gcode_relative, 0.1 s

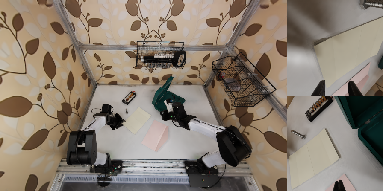R 338 -65 118, 55 58 -59, 38 -81 -45, 0. L 282 223 67, 28 -53 -80, 61 -55 57, 31. Camera -125 61 893, 63 1 -77, 1 -100 0

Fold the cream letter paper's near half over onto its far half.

T1 G91 G1 X-0.8 Y10.9 Z-9.5 A-1.3 B-0.7 C3.6 S0.0
T2 G91 G1 X0.0 Y0.0 Z0.0 A0.2 B-0.2 C0.0 S29.8
